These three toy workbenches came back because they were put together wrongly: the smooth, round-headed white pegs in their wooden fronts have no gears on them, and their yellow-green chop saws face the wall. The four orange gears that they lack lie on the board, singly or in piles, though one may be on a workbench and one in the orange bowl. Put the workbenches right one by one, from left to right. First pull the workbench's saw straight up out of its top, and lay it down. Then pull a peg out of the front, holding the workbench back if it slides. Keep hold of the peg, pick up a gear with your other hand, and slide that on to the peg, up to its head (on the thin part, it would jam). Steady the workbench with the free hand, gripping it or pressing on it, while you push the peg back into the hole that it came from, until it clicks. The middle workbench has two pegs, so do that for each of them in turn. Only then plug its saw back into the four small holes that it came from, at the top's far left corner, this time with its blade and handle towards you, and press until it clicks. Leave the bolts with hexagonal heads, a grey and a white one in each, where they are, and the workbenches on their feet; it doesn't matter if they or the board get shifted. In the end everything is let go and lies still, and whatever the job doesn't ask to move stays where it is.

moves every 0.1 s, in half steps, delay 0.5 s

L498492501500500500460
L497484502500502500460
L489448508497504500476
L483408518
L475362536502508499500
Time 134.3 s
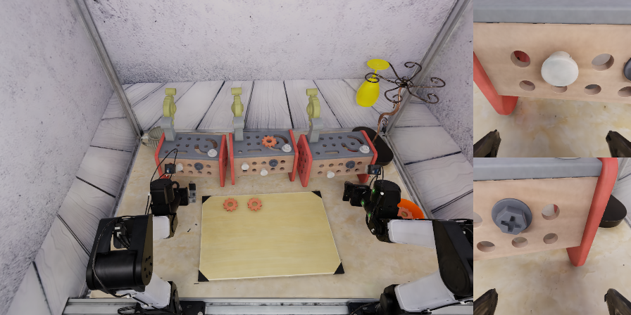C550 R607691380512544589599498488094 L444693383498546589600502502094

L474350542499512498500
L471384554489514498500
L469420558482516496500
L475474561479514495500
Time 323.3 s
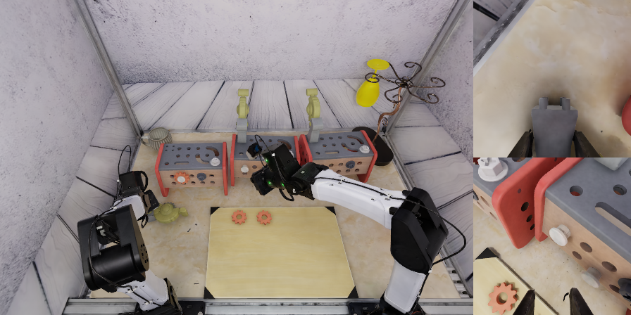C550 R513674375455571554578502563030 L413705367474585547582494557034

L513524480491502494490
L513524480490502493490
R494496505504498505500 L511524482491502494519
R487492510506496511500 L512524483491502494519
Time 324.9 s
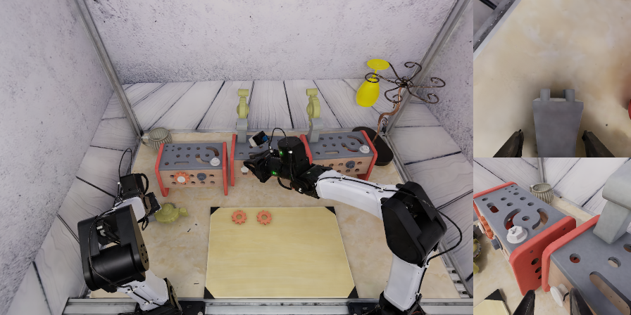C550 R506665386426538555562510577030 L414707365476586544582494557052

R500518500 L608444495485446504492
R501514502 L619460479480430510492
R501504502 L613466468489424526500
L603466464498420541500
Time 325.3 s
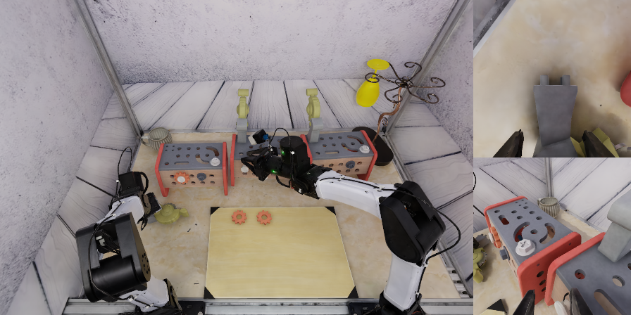C550 R504661386421531554558509581030 L418701362478589540581494558052

L576460468516426548500
L558454481533436551500
L519466496540446540500
L491480504540454530500
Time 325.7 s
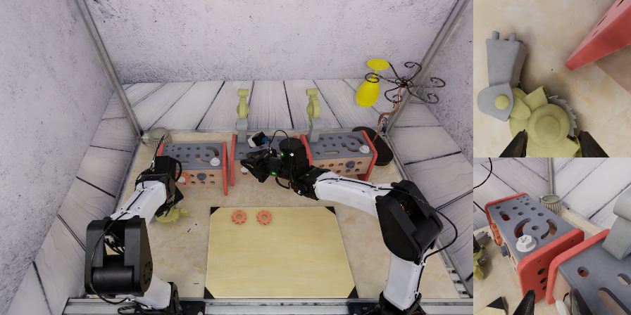C550 R504664386421531552557509581030 L439696362474592527573501568045

L474492515536464518500
L472500519530474513500
L479500518524482509500
L484496522520488507500
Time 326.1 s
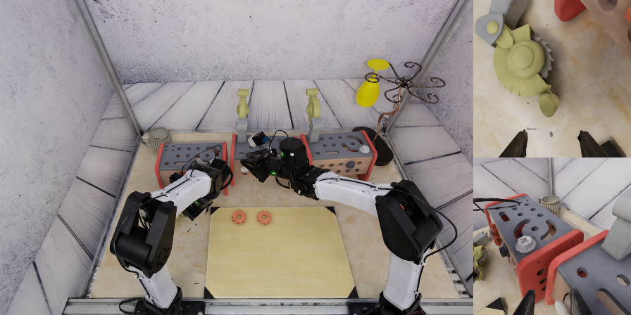C550 R504664386421531553557509581030 L458695358451586517554514583045

L488488521518492507500
L490484520515494506500
L490484517513496508500
L490484517513496508500
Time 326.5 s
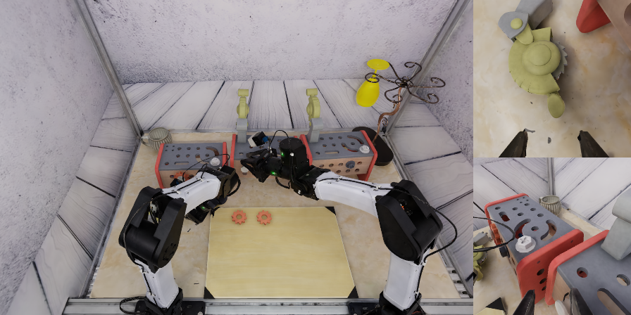C550 R504664386421531553557509581030 L456697356442580517539509592045

L492486516510496507500
L494490512508498504500
L499492508
L500494507
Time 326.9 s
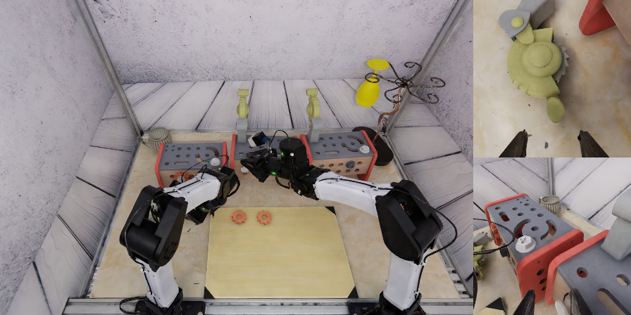C550 R504664386421531553557509581030 L455698357442579518536506593045

L504494505
L502496503
L504496502
hold
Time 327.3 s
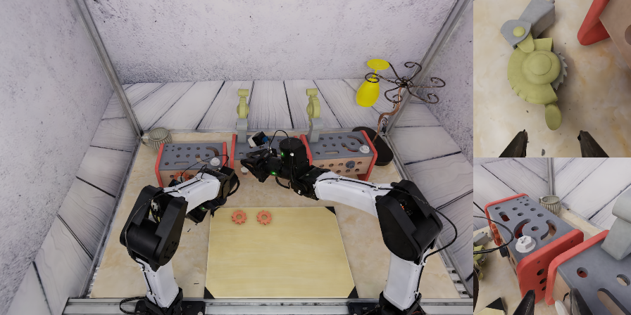C550 R504664386421531553557509581030 L454697359438576520535503594045

hold
hold
hold
L499502498
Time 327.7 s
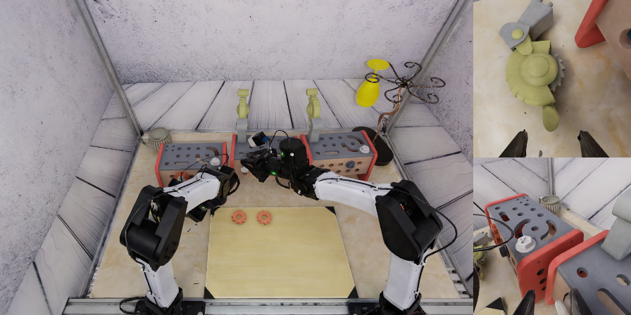C550 R504664386421531553557509581030 L454696359438576521535502594045

L499504498499498498500
L494514499502496499500
L492522499503492498500
L487534500504490499500
L482546496503488500500
L481550494501490502500
L481546494501490502500
L483536498501494502500
L486530498
L488528497
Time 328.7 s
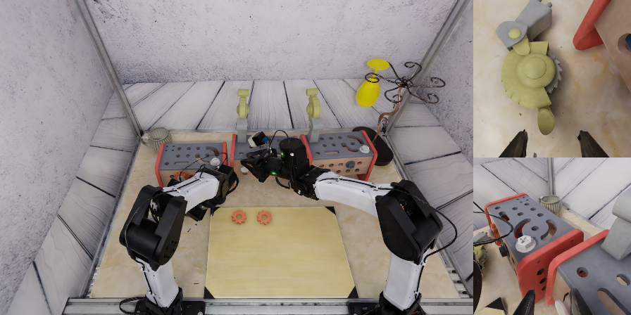C550 R504664386421531553557509581030 L453698360439576522531498595045

L486526495
L488522494
L488518491
L490516490
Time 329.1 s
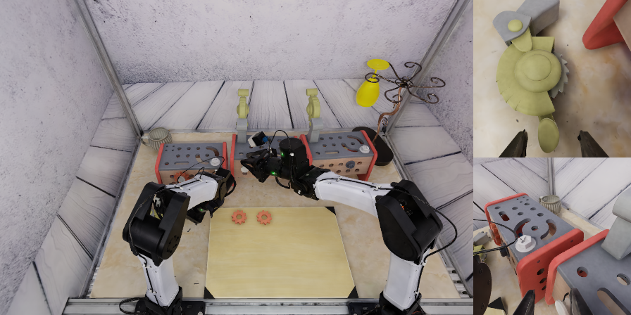C550 R504664386421531552557509581030 L451702361438576520528497596045

L492516489495500504500
L492514489495500504500
L492514489494500505500
L493512490495500504500
